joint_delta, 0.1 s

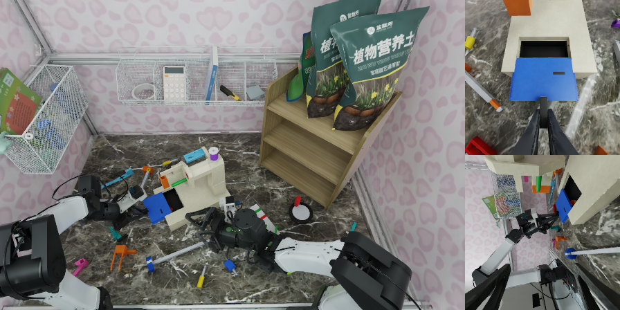R joints 53 82 31 40 -16 88, 212 55 168, 35 91 -21, -11 -18 -98, 94. L joints 13 92 48 -31 38 68, 314 267 53, 33 -57 -75, -87 -50 0, 10. Camera -122 -55 879, 64 0 -77, -1 -100 -1

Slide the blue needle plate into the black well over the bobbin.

L481511505521501482490
